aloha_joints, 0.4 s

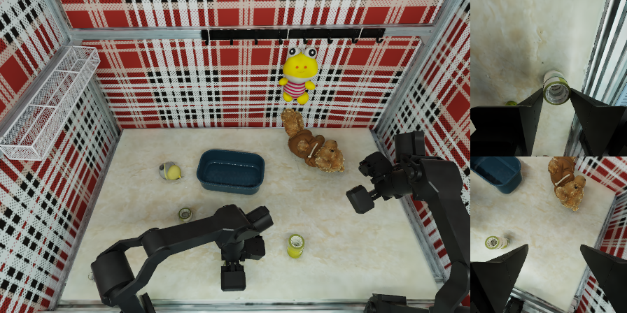R joints -5 74 76 -66 -9 -32, 295 -304 228, 43 12 -89, 45 -89 10, 86. L joints -57 96 66 -62 0 31, 155 71 73, -1 3 -100, -100 -4 1, 39. Camera -122 55 877, 64 0 -77, -1 -100 -1
[-0.992, 1.676, 1.148, -1.075, -0.008, 0.539, 0.45, -0.094, 1.300, 1.327, -1.157, -0.162, -0.551, 1.00]

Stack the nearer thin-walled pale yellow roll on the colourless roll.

[-0.989, 1.669, 1.141, -1.071, -0.004, 0.527, 0.65, -0.094, 1.300, 1.327, -1.157, -0.162, -0.551, 1.00]
